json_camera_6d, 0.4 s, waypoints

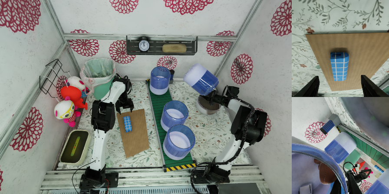R 393 -17 956, -70 -28 66, -25 96 15, 10. L -139 101 943, 3 77 64, 97 -17 16, 69. Camera 888, 2 -62 -78
{"right": {"position": [0.393, -0.017, 0.956], "rotation": [0.672, 0.061, 0.738, -0.249, 0.957, 0.147], "gripper": 0.010}, "left": {"position": [-0.139, 0.101, 0.943], "rotation": [-0.227, -0.615, 0.755, 0.973, -0.167, 0.157], "gripper": 0.069}}

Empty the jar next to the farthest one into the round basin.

{"right": {"position": [0.389, -0.012, 0.948], "rotation": [0.622, 0.030, 0.783, -0.250, 0.955, 0.161], "gripper": 0.000}, "left": {"position": [-0.139, 0.101, 0.943], "rotation": [-0.227, -0.614, 0.756, 0.973, -0.167, 0.157], "gripper": 0.069}}
